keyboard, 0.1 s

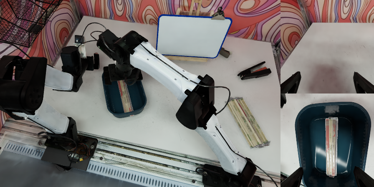R -75 595 411, -15 97 20, 97 11 23, 90. L -252 624 576, 0 39 92, 100 8 -4, 91. Camera 716, 0 86 51, 100 0 0

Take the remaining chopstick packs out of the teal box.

R> f12 s1 l1 x5
